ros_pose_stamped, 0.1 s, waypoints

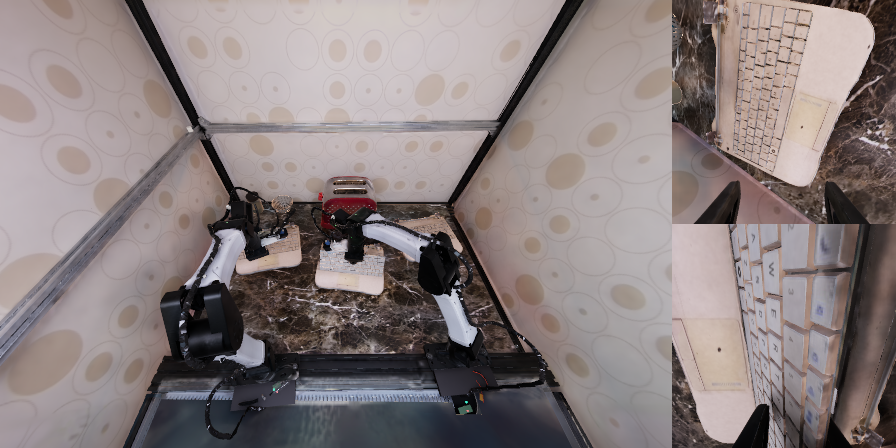R 336 -2 86, 4 0 -100, 98 -18 4, 28. L 365 347 156, 39 4 -92, -87 -31 -38, 60. Camera -74 93 799, 64 -4 -77, -6 -100 0
right_pose: {position: {x: 0.3357, y: -0.0022, z: 0.0859}, orientation: {x: 0.769, y: 0.639, z: 0.017, w: 0.012}}
right_gripper: {position: 0.0282}
left_pose: {position: {x: 0.3647, y: 0.3467, z: 0.1563}, orientation: {x: -0.794, y: 0.574, z: -0.148, w: 0.133}}
left_gripper: {position: 0.0597}

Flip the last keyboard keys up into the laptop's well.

right_pose: {position: {x: 0.3385, y: 0.0020, z: 0.0823}, orientation: {x: 0.768, y: 0.640, z: 0.021, w: 0.009}}
right_gripper: {position: 0.0278}
left_pose: {position: {x: 0.3645, y: 0.3469, z: 0.1565}, orientation: {x: -0.793, y: 0.576, z: -0.147, w: 0.134}}
left_gripper: {position: 0.0602}
